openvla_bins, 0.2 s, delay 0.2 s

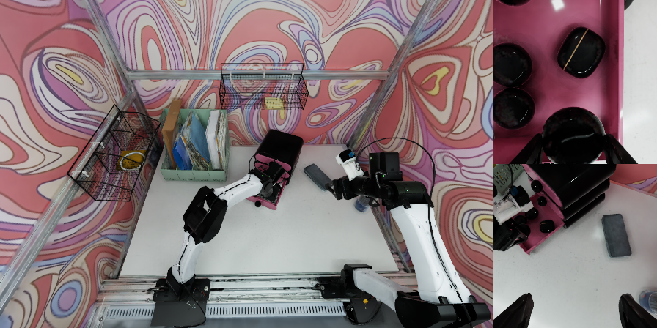R 323 66 712, -27 -1 96, 92 -30 25, 73. L 99 143 931, 19 34 92, 90 33 -30, 50. Camera 881, 0 -64 -77

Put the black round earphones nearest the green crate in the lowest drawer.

128 128 128 128 128 128 196 129 131 135 127 128 128 91
